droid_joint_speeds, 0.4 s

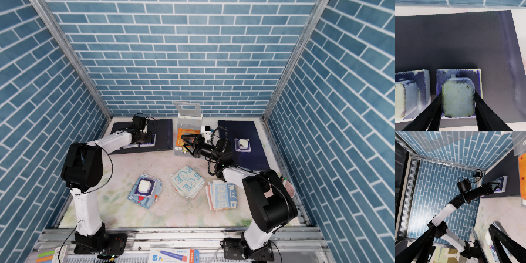R joints 21 101 47 59 -47 82, 375 -26 239, 36 93 7, 22 -1 -98, 93. L joints -10 123 89 -23 -8 -13, 526 232 53, 55 4 -83, 9 -100 1, 50. Camera -30 -91 800, 64 1 -77, 3 -100 1

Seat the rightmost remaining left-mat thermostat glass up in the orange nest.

[0.00, 0.00, 0.00, 0.00, 0.00, 0.00, 0.00, 0.00, -0.14, 0.07, -0.14, -0.01, 0.00, 0.92]
